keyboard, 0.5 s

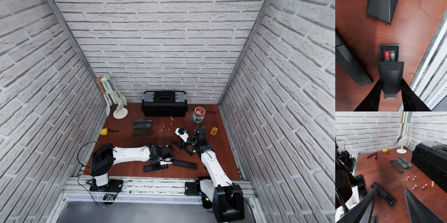R 40 723 366, -88 32 36, 38 0 93, 60. L -73 889 241, 5 100 1, 16 0 -99, 39. Camera 932, 0 77 64, 100 1 0

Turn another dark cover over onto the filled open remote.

R> f1 x1 L> d16 f11 w4 j1 x11
